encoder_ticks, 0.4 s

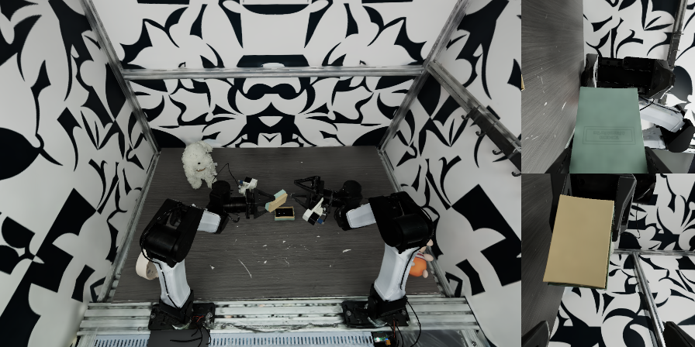R joints 12 113 43 77 -63 -85, 370 -73 174, 25 97 4, -3 -3 100, 90. L joints -20 108 44 59 63 -87, 328 20 154, 9 -99 -7, 5 -7 100, 50. Camera -124 65 886, 63 -1 -78, -1 -100 0
2184,3334,2533,2919,1328,1083,90,1821,3277,2543,2720,2770,1061,50

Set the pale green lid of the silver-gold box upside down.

2190,3346,2523,2939,1352,1088,91,1824,3263,2551,2743,2763,1066,48
